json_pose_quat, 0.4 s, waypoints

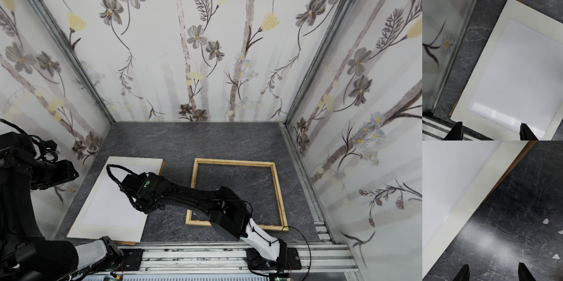R 196 166 83, 21 18 -96, 58 -81 -3, 41. L 227 449 248, 35 14 -93, 37 -93 0, 50. Camera -60 -60 803, 64 -1 -77, -1 -100 1
{"right": {"position": [0.196, 0.166, 0.083], "rotation": [0.056, -0.944, -0.299, -0.128], "gripper": 0.041}, "left": {"position": [0.227, 0.449, 0.248], "rotation": [0.035, -0.964, -0.187, -0.187], "gripper": 0.050}}

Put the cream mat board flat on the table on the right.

{"right": {"position": [0.169, 0.226, 0.049], "rotation": [0.073, -0.983, -0.021, -0.169], "gripper": 0.040}, "left": {"rotation": [0.035, -0.964, -0.186, -0.188]}}
